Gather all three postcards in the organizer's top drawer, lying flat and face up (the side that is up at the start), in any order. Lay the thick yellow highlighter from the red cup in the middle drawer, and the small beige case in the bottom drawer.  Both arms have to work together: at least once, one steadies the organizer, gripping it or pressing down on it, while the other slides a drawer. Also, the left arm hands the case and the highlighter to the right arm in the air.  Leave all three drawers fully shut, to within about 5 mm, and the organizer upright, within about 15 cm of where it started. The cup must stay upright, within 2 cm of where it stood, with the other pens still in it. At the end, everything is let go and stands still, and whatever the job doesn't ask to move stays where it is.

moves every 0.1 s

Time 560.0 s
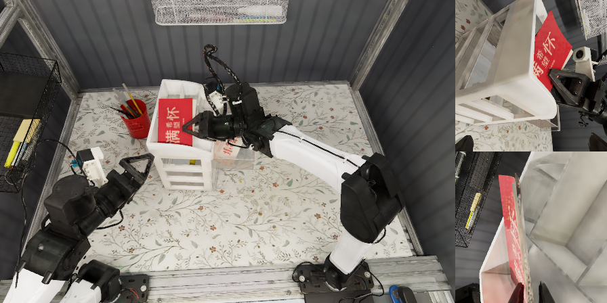C559 R471651359408533521539582542007 L451649329545530584551414503096

R510479505500494515490
R510485505498497509500
R507490502496497505500
R509482499496498501500
R513472499496499499500
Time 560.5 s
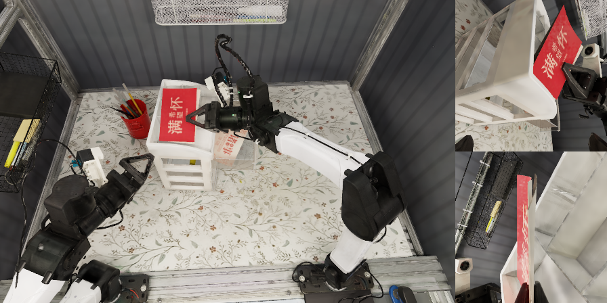C559 R474644362405525520531584544002 L451649329545530584551414503096

R526468500497501497499
R537472498497501495499
R539481493496501494499
R543484490497500495499
R545488487498499495499
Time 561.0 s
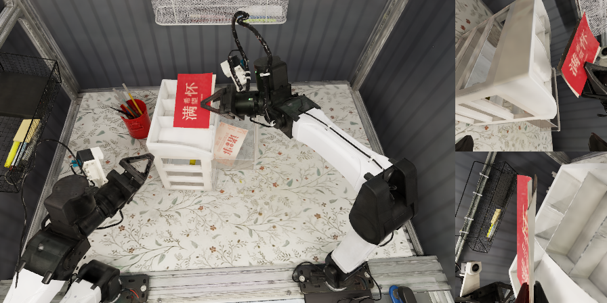C559 R486636366408530524538583541002 L451649329545530584551414503096

R549491487498499495499
R536492487498498497499
R535495486496499497499
R537497486494499497499
R543497486492500497499
